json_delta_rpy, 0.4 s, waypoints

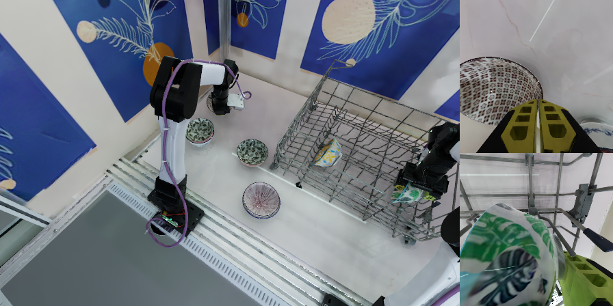R 425 -323 88, 4 -21 -98, -6 -98 21, 51. L 419 408 59, 21 22 -95, -74 -60 -30, 0. Camera -129 6 708, 49 31 -82, 54 -84 0

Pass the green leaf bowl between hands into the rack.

{"right": {"position": {"x": -1.1, "y": -3.3, "z": 4.0}, "rotation": {"roll": 1.5, "pitch": -1.0, "yaw": 0.6}, "grip": 0.36}, "left": {"rotation": {"roll": 0.0, "pitch": -0.1, "yaw": 0.0}}}
